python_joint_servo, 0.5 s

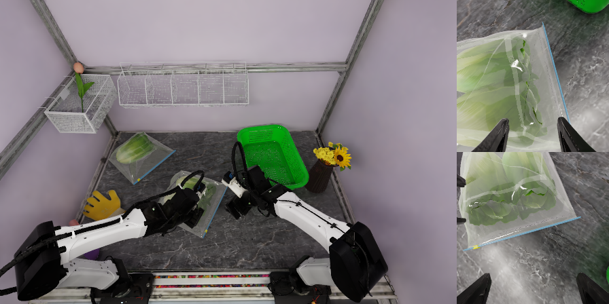R joints 34 76 48 -28 -14 -13, 260 -85 131, 33 51 -79, 78 -62 -8, 91. L joints -54 76 46 -24 -17 -13, 237 61 122, 55 -28 -78, -56 -82 -10, 51. Camera -127 -65 894, 63 0 -77, -1 -100 -1
right.servo_j([0.585, 1.321, 0.845, -0.487, -0.240, -0.219])
right.gripper.move(0.091)
left.servo_j([-0.940, 1.321, 0.794, -0.415, -0.304, -0.220])
left.gripper.move(0.051)

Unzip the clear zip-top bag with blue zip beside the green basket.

right.servo_j([0.463, 1.344, 0.817, -0.391, -0.434, -0.508])
left.servo_j([-1.162, 1.431, 0.855, -0.342, -0.508, -0.550])
left.gripper.move(0.036)
